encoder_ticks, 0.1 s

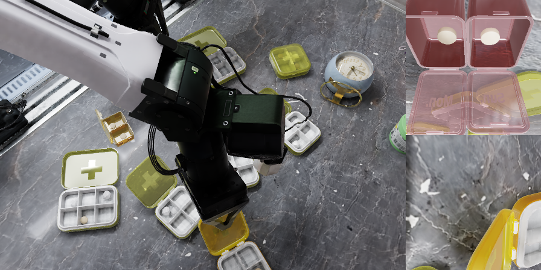R joints 32 121 90 -45 18 -38, 408 -106 56, 35 -14 -93, 86 -35 38, 49. L joints -80 103 67 -69 -28 60, 119 64 80, 43 31 -85, -59 81 0, 24. Camera 484 -221 569, -31 34 -89, 74 67 0
2417,3422,3067,1534,2253,1621,49,1136,3216,2805,1260,1726,2725,24

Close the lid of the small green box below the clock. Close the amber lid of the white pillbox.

2406,3421,3065,1542,2242,1575,50,1140,3235,2799,1287,1725,2729,25
